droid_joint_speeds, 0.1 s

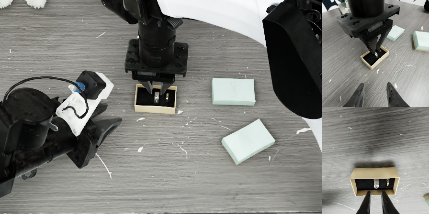R joints 47 129 105 -71 -5 53, 274 10 51, -11 -1 -99, -9 -100 2, 18. L joints -46 53 7 19 0 0, 195 92 89, 59 -64 -49, -74 -67 0, 31. Camera -122 14 733, 46 -2 -89, 0 -100 2

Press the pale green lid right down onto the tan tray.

[-0.16, -0.35, -0.46, 0.14, 0.09, -0.18, 0.81, 0.00, 0.00, 0.00, 0.00, 0.00, 0.00, 0.65]
